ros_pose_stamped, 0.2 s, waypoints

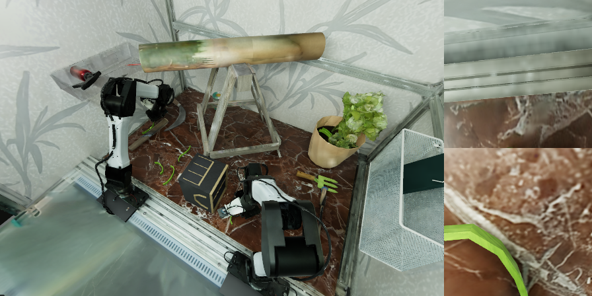R 173 -151 20, -6 23 -97, 59 79 15, 30. L 389 507 23, -5 52 -85, 99 -8 -11, 22. Camera -117 -236 782, 54 32 -78, 51 -86 0
right_pose: {position: {x: 0.1729, y: -0.1509, z: 0.0198}, orientation: {x: -0.305, y: -0.945, z: -0.101, w: 0.066}}
right_gripper: {position: 0.0295}
left_pose: {position: {x: 0.3886, y: 0.5071, z: 0.0233}, orientation: {x: -0.719, y: -0.641, z: -0.159, w: 0.219}}
left_gripper: {position: 0.0216}

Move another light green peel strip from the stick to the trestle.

right_pose: {position: {x: 0.1779, y: -0.1477, z: 0.0191}, orientation: {x: -0.311, y: -0.942, z: -0.112, w: 0.056}}
right_gripper: {position: 0.0305}
left_pose: {position: {x: 0.3833, y: 0.5084, z: 0.0153}, orientation: {x: -0.718, y: -0.643, z: -0.153, w: 0.217}}
left_gripper: {position: 0.0221}
